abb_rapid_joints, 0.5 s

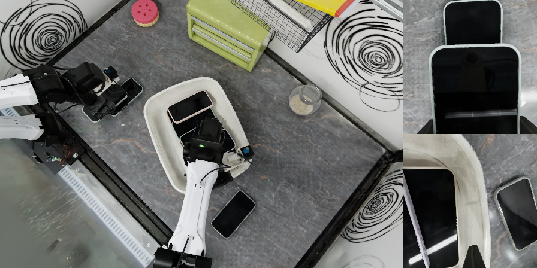R joints 32 99 75 -70 20 56, 281 -194 102, 13 -31 -94, -42 -88 24, 0. L joints -17 60 36 -51 -5 -17, 197 258 70, 27 0 -96, 0 -100 0, 74. Camera 187 -200 902, 18 17 -97, 68 -73 0
T_ROB_R: MoveAbsJ [32.1,99.2,75.5,-69.8,19.7,56.0], vmax, fine, tool0;
T_ROB_R: g_MoveTo 0.0;
T_ROB_L: MoveAbsJ [-17.0,60.1,36.4,-51.4,-4.8,-17.0], vmax, fine, tool0;
T_ROB_L: g_MoveTo 74.2;

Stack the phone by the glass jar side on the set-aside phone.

T_ROB_R: MoveAbsJ [32.1,99.3,75.5,-69.8,19.7,56.0], vmax, fine, tool0;
T_ROB_L: MoveAbsJ [-16.7,59.3,33.3,-45.7,-5.5,-16.8], vmax, fine, tool0;
T_ROB_L: g_MoveTo 62.1;
